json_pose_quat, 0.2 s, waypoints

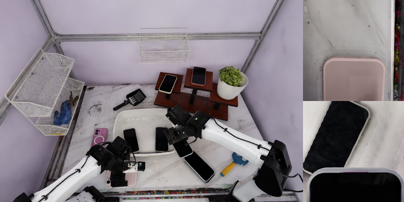R 269 -63 154, 35 15 -92, 39 -92 0, 75. L 118 168 76, 0 -29 -96, -100 3 -1, 88. Camera -116 57 878, 64 -1 -77, -2 -100 0
{"right": {"position": [0.269, -0.063, 0.154], "rotation": [0.039, -0.962, -0.194, -0.190], "gripper": 0.075}, "left": {"position": [0.118, 0.168, 0.076], "rotation": [0.103, 0.688, -0.711, 0.104], "gripper": 0.088}}

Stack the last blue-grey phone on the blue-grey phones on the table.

{"right": {"position": [0.228, -0.112, 0.167], "rotation": [0.075, -0.933, -0.281, -0.212], "gripper": 0.063}, "left": {"position": [0.117, 0.169, 0.076], "rotation": [0.103, 0.688, -0.711, 0.103], "gripper": 0.089}}
